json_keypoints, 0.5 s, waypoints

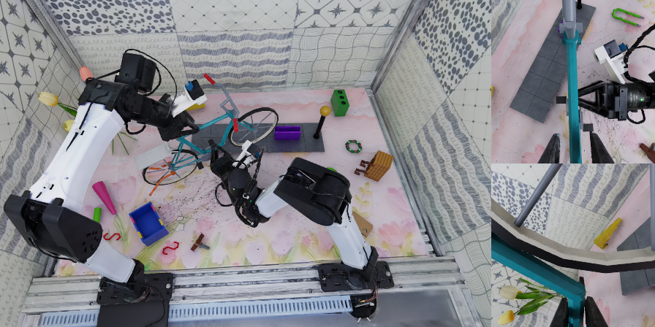R 371 72 140, 93 38 2, 15 -31 -94, 12. L 347 123 285, 28 -57 -77, -92 -38 -5, 24. Camera -117 2 858, 51 -2 -86, -5 -100 -1
{"right": {"points": [260.1, 26.9, 137.0, 368.8, 77.2, 154.7, 373.5, 67.4, 124.7]}, "left": {"points": [313.7, 191.5, 377.3, 327.2, 114.4, 283.8, 367.5, 130.9, 286.1]}}

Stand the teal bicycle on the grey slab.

{"right": {"points": [260.1, 26.9, 137.3, 369.7, 75.4, 149.5, 372.7, 69.2, 130.7]}, "left": {"points": [305.9, 209.3, 397.4, 317.3, 132.7, 303.1, 358.6, 149.8, 304.8]}}
